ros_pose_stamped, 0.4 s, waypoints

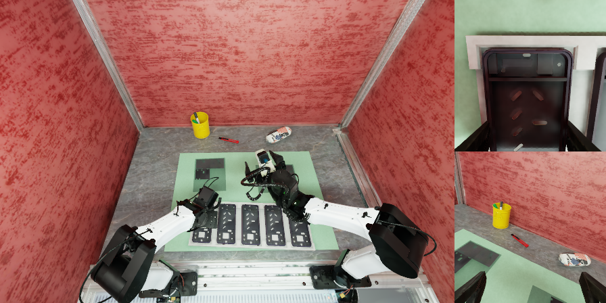R 373 -42 228, 95 27 -13, 30 -92 24, 94. L 222 188 22, 25 -1 -97, -8 -100 0, 74. Camera -86 87 883, 61 -1 -79, -4 -100 -2
right_pose: {position: {x: 0.3730, y: -0.0420, z: 0.2280}, orientation: {x: -0.726, y: -0.195, z: -0.660, w: 0.010}}
right_gripper: {position: 0.0944}
left_pose: {position: {x: 0.2215, y: 0.1876, z: 0.0221}, orientation: {x: 0.991, y: -0.038, z: 0.128, w: 0.003}}
left_gripper: {position: 0.0737}

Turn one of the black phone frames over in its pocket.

right_pose: {position: {x: 0.3470, y: -0.0227, z: 0.2212}, orientation: {x: -0.721, y: -0.196, z: -0.664, w: 0.022}}
left_pose: {position: {x: 0.2227, y: 0.1870, z: 0.0640}, orientation: {x: 0.991, y: -0.038, z: 0.128, w: 0.003}}
left_gripper: {position: 0.0673}
